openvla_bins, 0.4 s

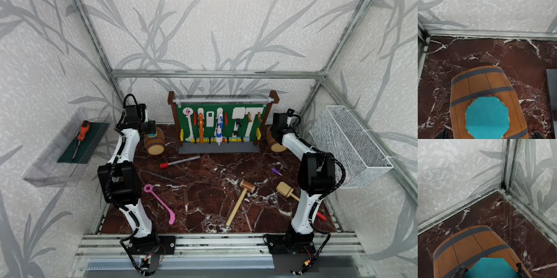R 429 -69 982, 51 -22 83, 80 47 -37, 38. L -325 -65 915, -5 -11 99, 100 -4 5, 60. Camera 883, 1 -64 -77

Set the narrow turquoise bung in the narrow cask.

128 131 132 128 128 128 0 128 128 128 128 128 128 168
